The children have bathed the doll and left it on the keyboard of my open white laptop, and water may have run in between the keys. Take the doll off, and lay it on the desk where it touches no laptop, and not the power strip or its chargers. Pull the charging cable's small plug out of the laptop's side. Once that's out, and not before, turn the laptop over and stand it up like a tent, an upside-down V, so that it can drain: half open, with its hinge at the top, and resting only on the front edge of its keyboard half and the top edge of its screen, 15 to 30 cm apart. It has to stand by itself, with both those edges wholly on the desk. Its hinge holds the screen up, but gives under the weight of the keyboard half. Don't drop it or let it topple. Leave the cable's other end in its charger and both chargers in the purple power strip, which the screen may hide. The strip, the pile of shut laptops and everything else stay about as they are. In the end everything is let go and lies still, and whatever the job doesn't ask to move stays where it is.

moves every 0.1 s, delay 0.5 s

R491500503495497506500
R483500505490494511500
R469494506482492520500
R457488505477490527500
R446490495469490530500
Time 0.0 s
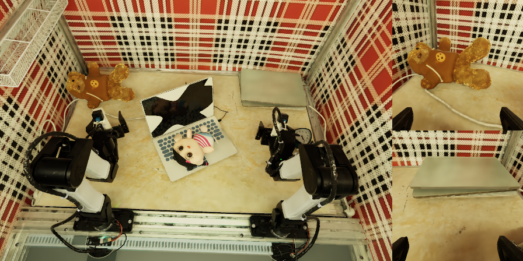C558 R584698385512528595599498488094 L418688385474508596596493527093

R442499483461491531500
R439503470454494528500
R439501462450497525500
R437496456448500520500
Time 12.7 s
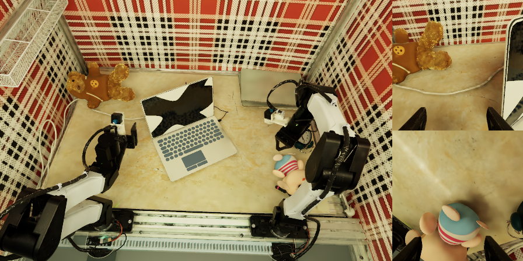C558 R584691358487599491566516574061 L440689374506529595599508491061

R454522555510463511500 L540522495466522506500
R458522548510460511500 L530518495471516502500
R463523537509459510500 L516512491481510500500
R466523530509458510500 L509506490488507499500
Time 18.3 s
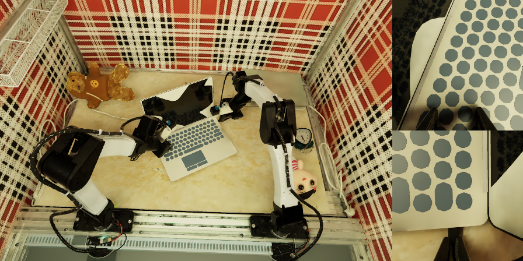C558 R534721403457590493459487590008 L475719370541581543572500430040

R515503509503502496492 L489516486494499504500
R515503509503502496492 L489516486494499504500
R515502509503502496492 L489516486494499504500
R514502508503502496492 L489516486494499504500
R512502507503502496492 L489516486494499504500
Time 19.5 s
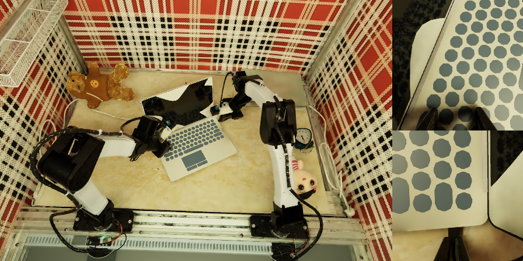C558 R534721403457590493459487590008 L475719370542580543571501430040

R510502506502501497492 L490515486494499505500
R510502506502501497492 L490515486494499505500
R510502506502501497492 L490515486494499505500
R510502506502501497492 L490515486494499505500
R510502506502501497492 L490515486494499505500
R510502506502501497492 L490515486494499505500
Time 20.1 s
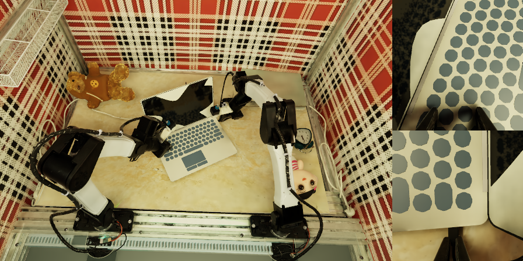C558 R534721403457590493459487590008 L475719370542580543571500430040

R510502506502501497492 L490515486494499505500
R510502506502501497492 L490515486494499505500
R500500500500500500492 L500500500500500500500
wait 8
R501500500500500500514
R501500500500500500512
R500500500500500500510
R498500495
R496500493497499501500
R496500493497499501500
R494499492497498501500
R491499491497498502500
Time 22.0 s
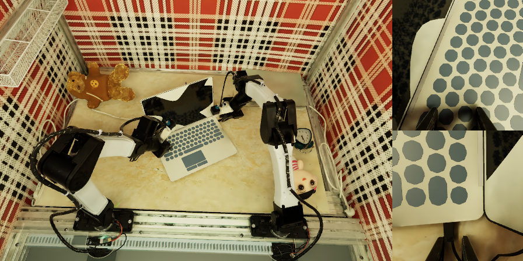C558 R535721405458591496460485590020 L475719370542580543571500430040

R489498490497497502500
R489498490497497502500
R488499489497497502500
R486499488497496502500
R487499488497496502500
R488499489497497502500
R488499489497497502500
R489499489497497502500
R488499489497497502500
R488499489497497502500
R489499489497497502500
R490500489496497502500
R491500490496498502500
R491499490496498503500
R491499490496498503500
R491499491497498503500
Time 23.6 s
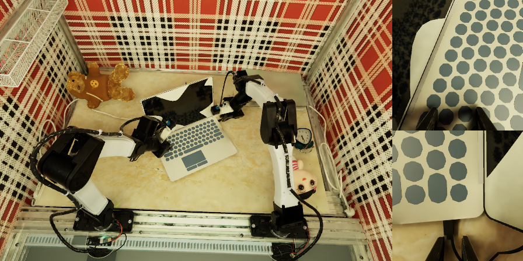C558 R535721405459591496460485590020 L475719370542580543571500430040

R494499494498499503500
R497499498
hold
hold
hold
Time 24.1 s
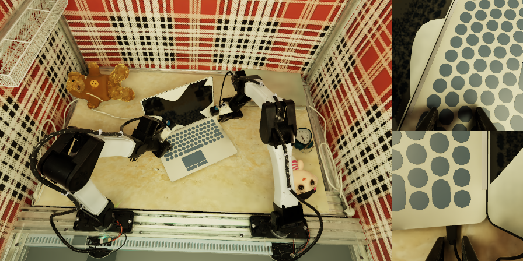C558 R534721403459591494458487590020 L475719370542580543571500430040

R501499502
R501499502
R502499503
R502500503
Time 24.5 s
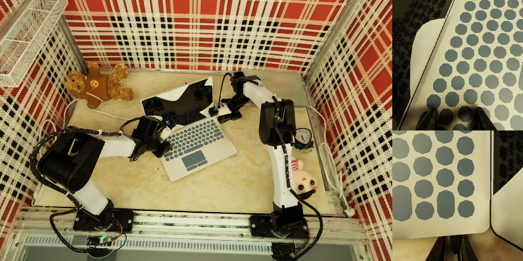C558 R532721402457590492458488590020 L475719370542580543571500430040

R502499503
R502499503
R501500503 L499503498499500501500
R500501504 L497506496498500501500
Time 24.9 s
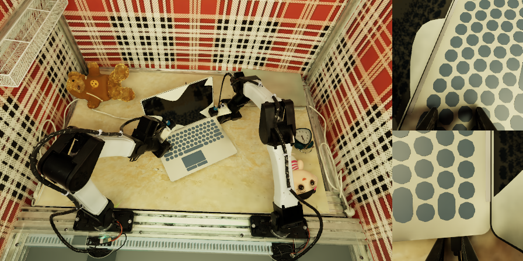C558 R532721402457590492458488590020 L475719370542580543571500430040

R500501503501500499480 L497506496
R500501503501500499480 L497505496
R501501501500500499492 L497505496
R501501502499500499492 L497505496
R501501502500500499492 L497506496
L497505496
L497505496
R504501504501501499492 L497507495497500502500
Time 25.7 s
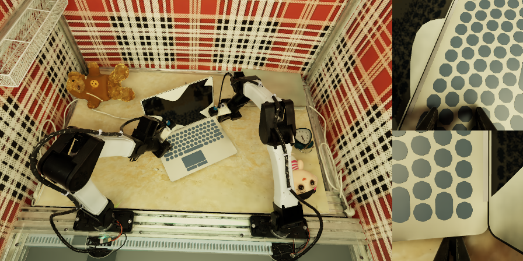C558 R532721402456590493458487590009 L475719370542580543571500430040

R507501505501502498492 L496507494497500502500
R509501506501502498492 L496508494497500502500
R510501508502502497492 L496509493496500502500
R512501509502503497492 L495510492496500502500
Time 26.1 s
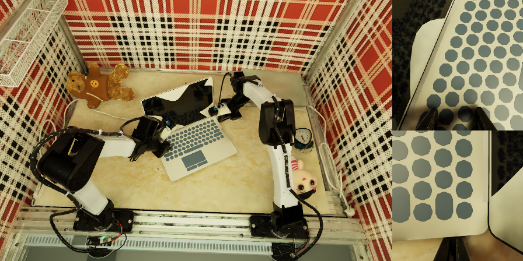C558 R532721402457590492458487590009 L475719370542580543571500430040

R515502511503503496492 L495511492496500503500
R514501511503503497492 L495511492496500503500
R514501510503503497492 L495511492496500503500
R514501510503503497492 L495511492496500502500
R514501510503503497492 L495511492496500502500
R514501510503503497492 L495511492496500503500
R514501510503503497492 L495510492496500503500
R513501510503503497492 L495510492496500502500
R512501510503503497492 L495511492496500502500
R512501509503502497492 L495511492496500503500
R512501508502502497492 L495511492496500503500
R511501508502502497492 L495511492496500502500
R511501508502502497492 L495510492496500502500
R511501508502502497492 L495510492496500503500
R511501507503502497492 L495511492496500503500
R511501507503502497492 L495511492496500503500
R510501507503502497492 L495510492496500503500
R510501507503502497492 L495510492496499503500
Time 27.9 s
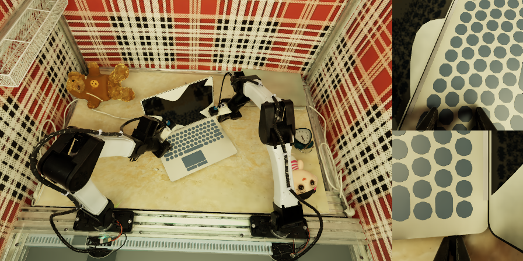C558 R532721403457590492458488590009 L475719370542580543571500430040

R510501507503502497492 L495510492496500503500
R510501507503502497492 L495510492496500503500
R510501507503502497492 L495511492496500503500
R510501507503502497492 L495510492496500502500
R510501507503502497492 L495510492496500502500
R510501507503502497492 L495510492496500503500
R517502512504503495492 L495510492496500503500
R524502516505505494492 L495510492496499503500
R538502525507507491492 L495510492496499503500
R551502534509510489492 L495510492496500503500
R548501532510509489492 L495510492496499503500
R517500514505503495492 L495510492496499502500
R481499496500496501492 L495510492496500502500
R464497490498493504492 L495510492496499503500
R465497489497493505492 L495510492496500503500
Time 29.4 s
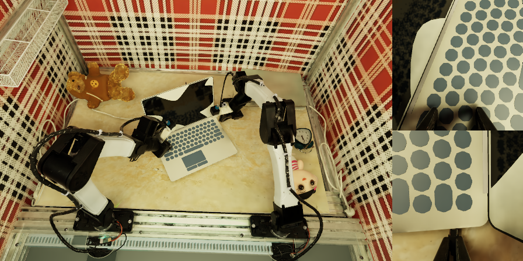C558 R543721409463593500463486592009 L475719370542580543571500430040

R465497489497494506492 L495510492496500503500
R465497489498494507492 L495510492496500503500
R465497489498494507492 L495510492496500503500
R465497489498494507492 L495510492496499503500
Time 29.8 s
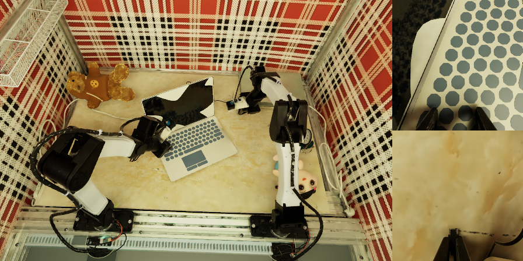C558 R557721414473596508470484594009 L475719370542579544571500430040

R468497489497494507492 L495510492496500503500
R476497491497496507492 L495510492496500503500
R488498494498499505492 L495510492496499503500
R496498496498500504492 L495510492496499503500
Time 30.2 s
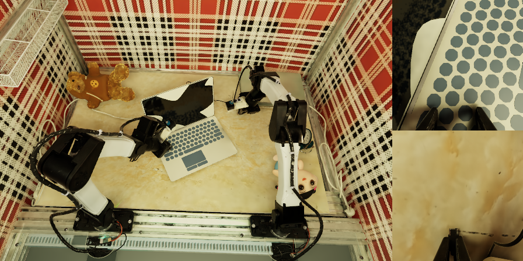C558 R557721414473596508470484594009 L475719370542579544571500430040

R500499497 L495510492496500503500
R501499499 L494510492496499503500
R502499499 L495510492496499503500
R503499500 L495510492496500503500
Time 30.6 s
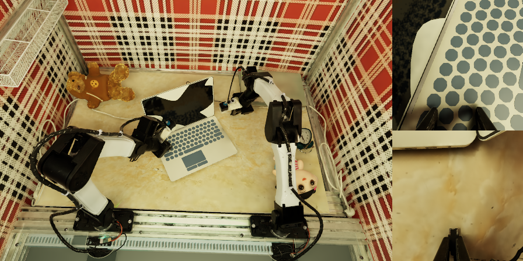C558 R548721413469595505465483592009 L475719370542579544571500430040

R503499500 L495510492496500503500
R503499501 L495510492496499503500
R502499501 L495510492496499503500
L495510492496500503500
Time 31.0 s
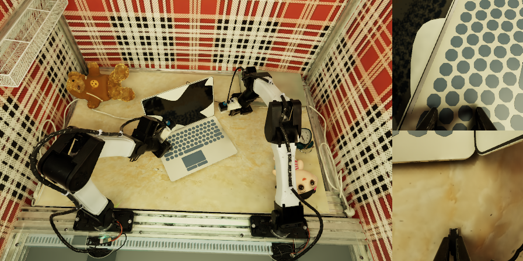C558 R547721412467594504465483592009 L475719370542579544571500430040

L494510492496499503500
L495510492496499503500
R503500505501507499492 L496494494497500502500
R506500509501513499492 L498478496498500501500
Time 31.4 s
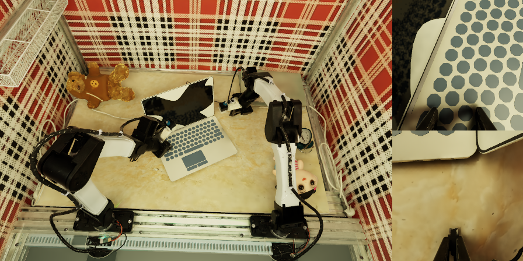C558 R547721412467594504465484592009 L475719370542579544571500430040

R508500511501516499492 L488457487501500490500
R509499513502517499492 L480437481504499478500
R509499512503513498526 L465428487512496464508
R508499511504508497526 L459429494516494457508
R512484505504505496519 L462435515520500455508
R516471494501503496500 L470431535527506455500
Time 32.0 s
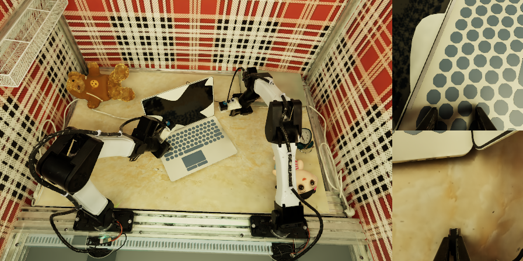C558 R548721412466594504473486595009 L473719367540582540572499431040

R530453483505503494500 L488428549535520459500
R541436476509503494500 L499426550542529465500
R552428470513504497500 L509428541543532475500
R557429474517504501500 L510432528542530483500
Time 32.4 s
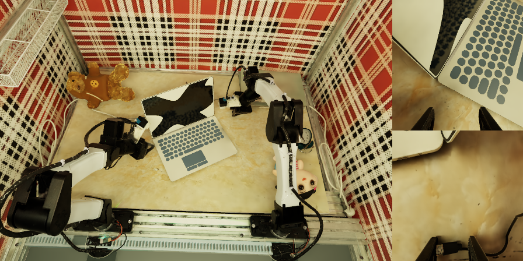C558 R548721415466593509483484597033 L453706364555565552580477445049

R561441474517505506500 L509441513535523491500
R559450474516505510500 L506452505527516496500
R556453476517504511500 L503460501520511499500
R553450477518504510500 L501466502516508500500
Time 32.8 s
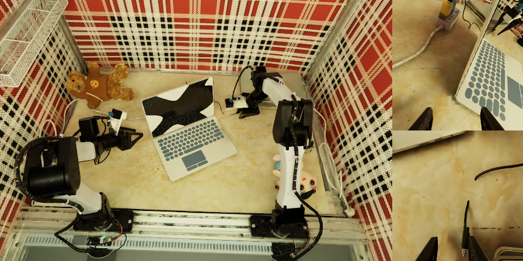C558 R559709405470595510488486598033 L448701378579531553562457434051

R540454484518502507500 L500470503514506500500
R528460488516500504500 L499471504513505500500
R509474494511497502500 L499475503512504501500
R496484497507495501500 L500482502509502501500
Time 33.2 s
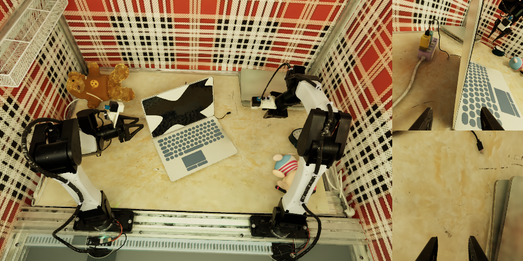C558 R579696395467592523501476597033 L450694380587515546548464420051

R492489499505495501500 L500488500506501501500
R493490499505496500500 L500495500
R493491499504496500500
R493491500504496500500
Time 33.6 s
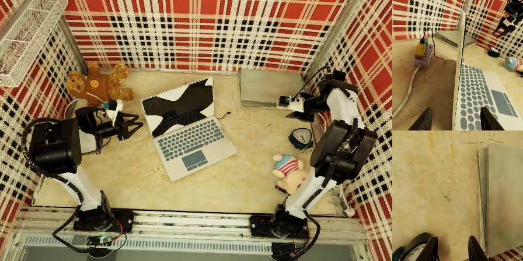C558 R596685389465585538512464592033 L450690381589511543544469416051

R495490501504497499500
R496491501504498499500
R497494501
R498498501
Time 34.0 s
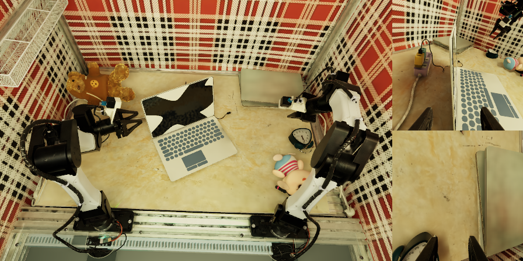C558 R596684388463584539511463592033 L450685381590508542543476413051

R499502501
R500503501
R501502501
R501501502
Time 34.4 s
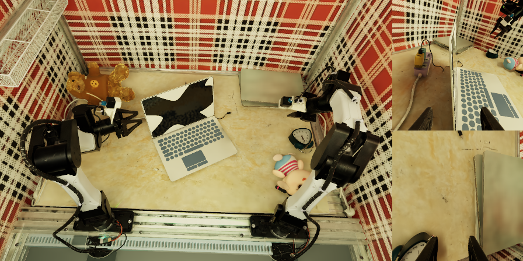C558 R595681388463583541509459591033 L450685381590508542543476413051

hold
hold
hold
hold
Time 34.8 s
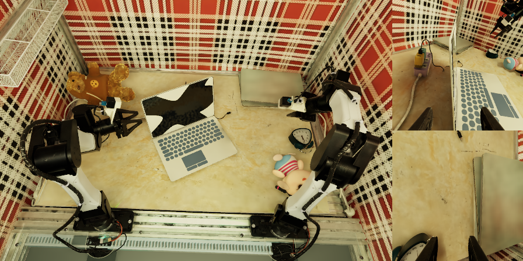C558 R594681388462583541508459591033 L450685381590508542543476413051

hold
L511504505499500498500
L521506510500499497500
L532510515500499495500
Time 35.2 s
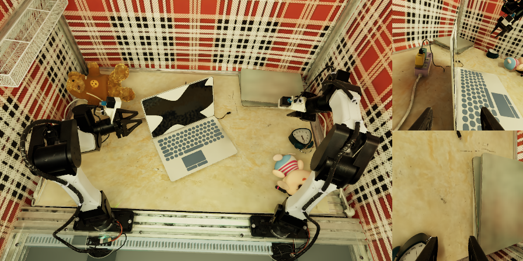C558 R594681388463583542508458590033 L450686381590509542543476413051

L539513518500498494500
L532508518502497495500
L524502517504496496500
L512496514505496497460
L505495511505497498460
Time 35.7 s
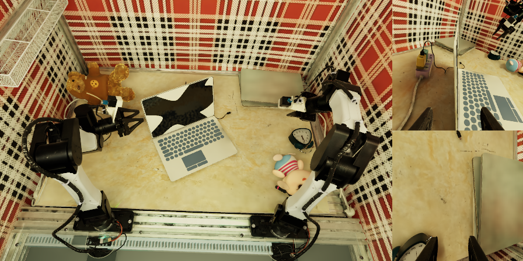C558 R594681388463583542508458590033 L455687383590507543543474414051

L502497507503498499468
L503499504503500499488
L504500502
L504500502
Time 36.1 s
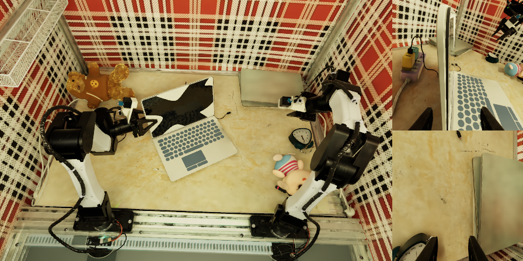C558 R594681388463583542508458590033 L465690386590504543542471414032

L503499502
L508492496504498502496
L513485491507495504496
L521475481512491507496
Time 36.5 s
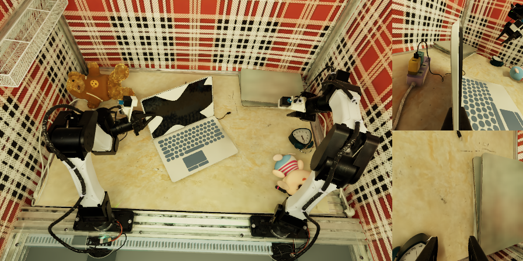C558 R594681388462583541508459591033 L464690388589503546545472415005

L525464473516487510496
L524459470520485512496
L521455471523485513496
L517455474525484514496
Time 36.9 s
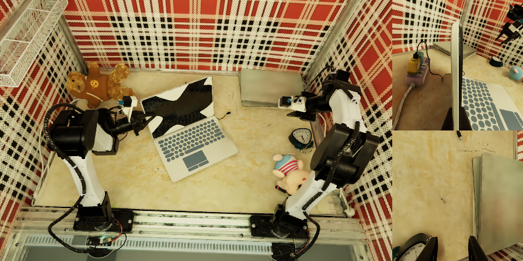C558 R595681388462583542508458591033 L464690387589503546545472415005

L513457476525483515496
L510458477525481516496
L507459479525480516496
L503461481524479517496
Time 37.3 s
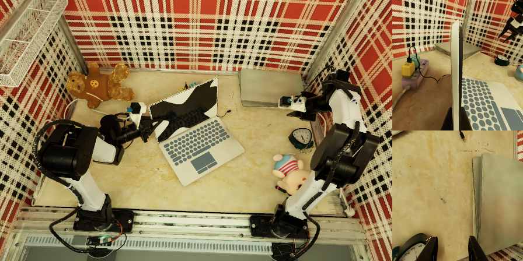C558 R595681388462583542508458591033 L473684378583507555555483418005

L500462484524478517496
L496462487524477518496
L493461489525476519496
L490460493525475520496
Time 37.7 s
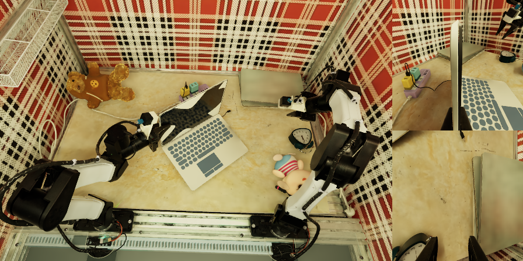C558 R595681388463583542508458591033 L482674364577509564563507423005

L488457495525474521496
L484456499525472521496
L480456501525471521496
L476457505525470521496
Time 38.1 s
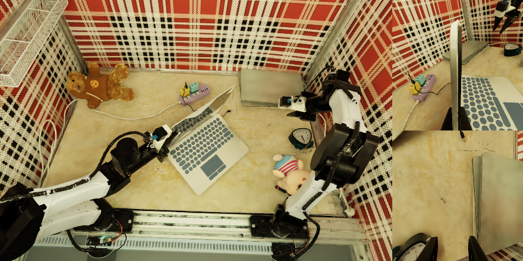C558 R595681388463583541508458591033 L489670353570511570566528430005

L474458508525468521496
L472460511524467521496
L471460513523467521496
L470460514522467520496
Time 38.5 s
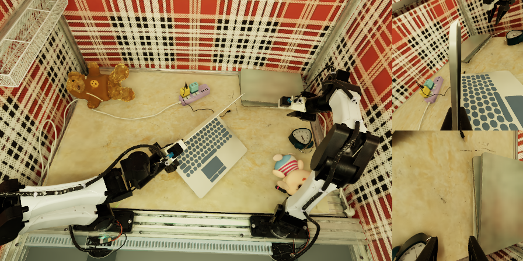C558 R595681388463583541508458591033 L495667343565512575561550439005

L470459514521468519496
L471462514520469518496
L474463512519471517496
L480465511517474517496
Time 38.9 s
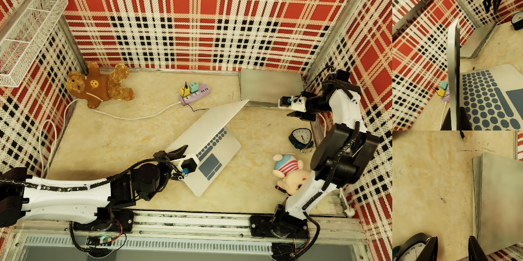C558 R595681388463583541508458591033 L497666339558513581553570451005

L484466509516477515496
L484465509513480509496
L485465509511482504496
L486464508509484500496
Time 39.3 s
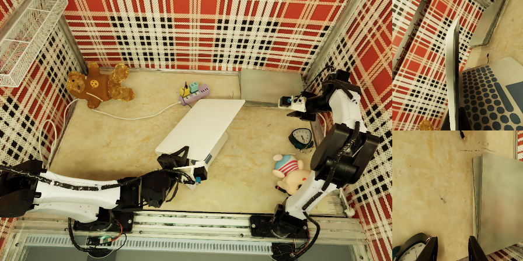C558 R595681388463583541508458591033 L497667339543511590535590473005

L489464507508486498496
L492465505507488496496
L494465505506489496496
L496466504506489496496
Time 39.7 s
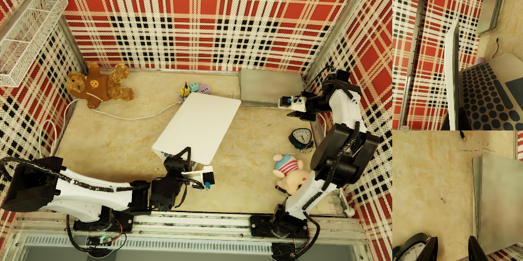C558 R595681388463583541508458591033 L498668339534508594518597485005

L494466504506490494496
L491466505505490493496
L489465505505490491496
L489465505504491491496
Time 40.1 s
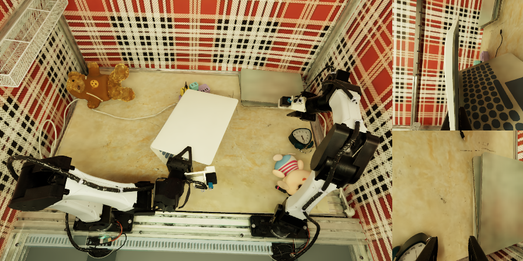C558 R595681388463583541508458591033 L499668340530507595511599489005

L489465505504491491496
L489465505504491491496
L489468504504492491496
L490473503503494492496
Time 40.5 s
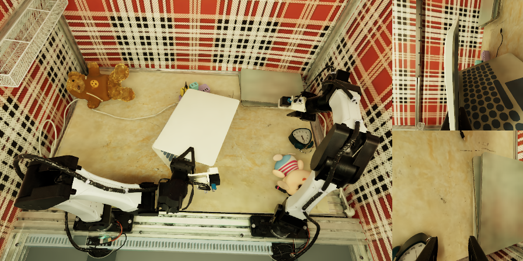C558 R595681388463583541508458591033 L500668339530506595509599491005

L493481502502496494496
L498489501501500496496
L504498500
L507504499500505502496
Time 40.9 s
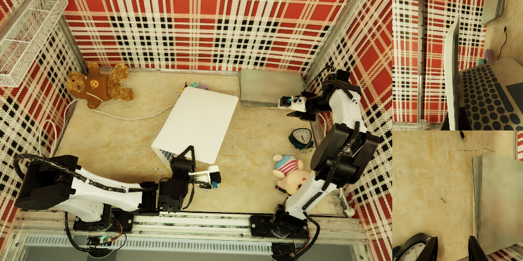C558 R595681388463583541508458591033 L500665340525504597511599493005

L508507499500505503496
L508507499500505503496
L507507499500505503496
L506507500500504503496
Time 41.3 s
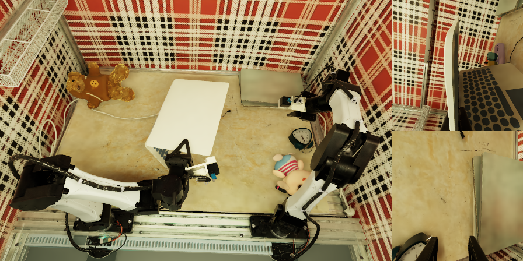C558 R595681388463583541508458591033 L496658341517500599520598497005

L503507500500502503496
L501507500
L498507501
L497506501
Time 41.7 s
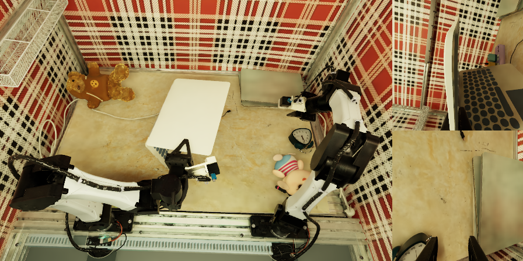C558 R595681388463583541508458591033 L497658341520500598520598496005

L497503501
L498500500
L498498500
L498498500
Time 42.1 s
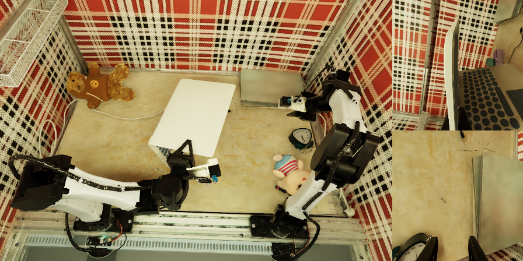C558 R595681388463583541508458591033 L498658340523500597518598496005

hold
hold
L507504497501499505496
L516509495501499511496
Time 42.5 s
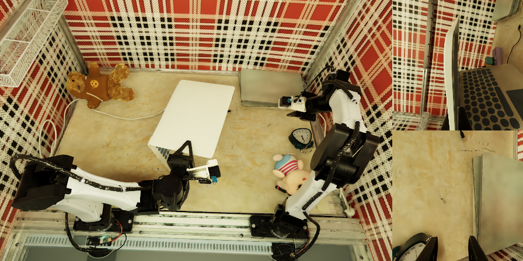C558 R595681388463583541508458591033 L498660341523500597516599496005

L527515492503498518496
L535514489504498522496
L538513488505499521496
L536512488505500519496
L525508491504500515496
